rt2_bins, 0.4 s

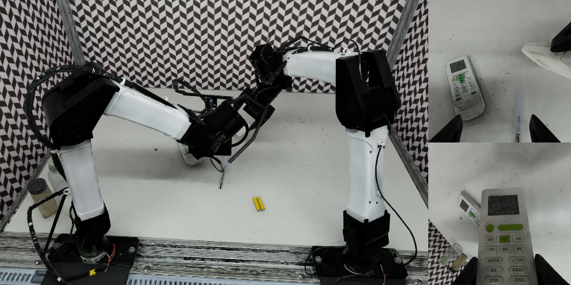R 362 -37 130, 8 48 -87, -39 -79 -47, 55. L 300 48 106, 77 1 -63, 1 -100 0, 69. Camera -393 4 707, 75 4 -66, 5 -100 0

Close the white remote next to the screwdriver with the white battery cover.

0 143 129 118 92 87 145 121 133 147 103 122 132 175 64
